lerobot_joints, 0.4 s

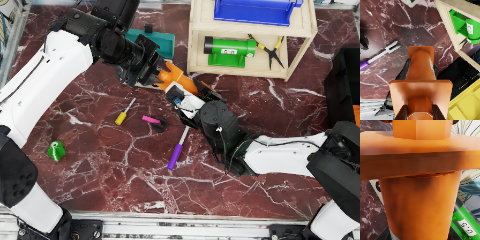R joints 51 99 39 44 25 -31, 344 -1 129, 88 39 -27, 47 -65 59, 46. L joints -24 98 92 -58 29 -79, 335 64 210, 12 -59 -80, 70 -52 49, 26. Camera -49 19 822, 41 0 -91, 2 -100 1
{"right_j1.pos": 50.5, "right_j2.pos": 99.2, "right_j3.pos": 39.0, "right_j4.pos": 43.8, "right_j5.pos": 25.1, "right_j6.pos": -30.5, "right_grip.pos": 49, "left_j1.pos": -24.0, "left_j2.pos": 98.3, "left_j3.pos": 91.7, "left_j4.pos": -57.8, "left_j5.pos": 28.9, "left_j6.pos": -78.7, "left_grip.pos": 28}

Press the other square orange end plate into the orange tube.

{"right_j1.pos": 51.0, "right_j2.pos": 98.3, "right_j3.pos": 39.6, "right_j4.pos": 47.1, "right_j5.pos": 23.7, "right_j6.pos": -30.6, "right_grip.pos": 0, "left_j1.pos": -24.9, "left_j2.pos": 98.9, "left_j3.pos": 91.1, "left_j4.pos": -57.0, "left_j5.pos": 29.0, "left_j6.pos": -78.9, "left_grip.pos": 0}
